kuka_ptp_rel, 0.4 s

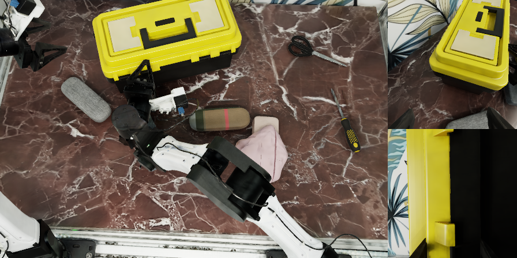R joints 57 142 92 50 63 91, 440 106 128, 100 -9 -1, -1 1 -100, 54. L joints 18 109 97 -50 53 56, 462 310 220, 50 -67 -55, -80 -60 0, 79. Camera 18 -37 891, 34 2 -94, 5 -100 -1

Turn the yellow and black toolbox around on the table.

R: PTP_REL {A1 -4.64, A2 -11.28, A3 -15.60, A4 0.68, A5 -14.22, A6 0.97}
R: GRIP(13.5)
L: PTP_REL {A1 0.00, A2 0.00, A3 0.00, A4 0.02, A5 -0.05, A6 0.00}
L: GRIP(78.1)
